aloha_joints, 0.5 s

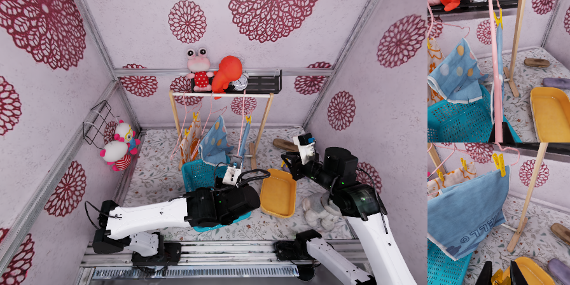R joints 13 48 70 -48 -13 -3, 244 -205 372, 81 41 -42, 45 -90 -3, 18. L joints -81 81 84 -45 -57 -38, 187 -13 356, 89 -28 -35, -30 -95 0, 3. Camera -129 63 896, 64 0 -76, -1 -100 0
[-1.421, 1.406, 1.462, -0.792, -0.991, -0.657, 0.04, 0.225, 0.838, 1.217, -0.836, -0.224, -0.061, 0.19]

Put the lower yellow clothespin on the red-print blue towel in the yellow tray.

[-1.449, 1.467, 1.540, -0.877, -1.062, -0.615, 0.00, 0.258, 0.861, 1.092, -1.187, -0.027, 0.149, 0.14]
